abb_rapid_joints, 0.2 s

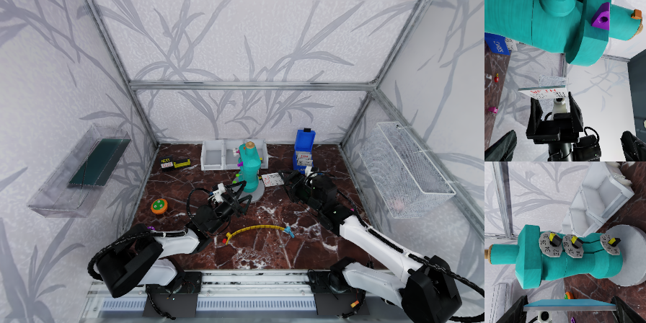R joints 28 62 37 9 -8 77, 320 -110 238, 77 57 -30, -12 -33 -94, 71. L joints -43 77 18 68 2 -102, 265 35 240, 68 -72 13, 7 24 97, 88. Camera -120 57 887, 63 -1 -77, 0 -100 1
T_ROB_R: MoveAbsJ [27.9,62.1,36.6,8.8,-7.8,76.7], vmax, fine, tool0;
T_ROB_R: g_MoveTo 71.5;
T_ROB_L: MoveAbsJ [-43.2,77.1,18.0,67.7,1.6,-102.3], vmax, fine, tool0;
T_ROB_L: g_MoveTo 87.9;

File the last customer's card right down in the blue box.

T_ROB_R: MoveAbsJ [18.7,71.5,47.2,-1.0,-13.9,59.5], vmax, fine, tool0;
T_ROB_R: g_MoveTo 66.3;
T_ROB_L: MoveAbsJ [-43.1,77.1,16.9,67.4,2.2,-102.0], vmax, fine, tool0;
T_ROB_L: g_MoveTo 87.7;
